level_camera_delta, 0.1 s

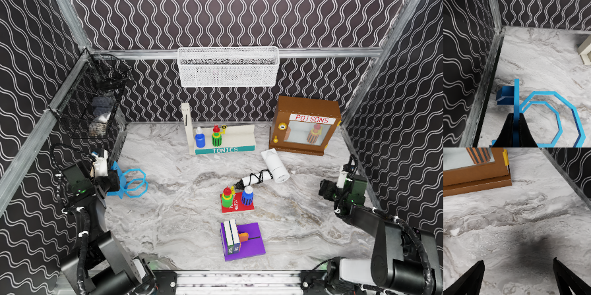R 437 825 455, 15 64 75, 96 10 -27, 79. L -402 718 450, -6 61 79, 100 -1 9, 6. Camera 888, -1 78 62, 100 1 0

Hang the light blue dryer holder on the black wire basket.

R517503471483500503496 L526458507500501498494
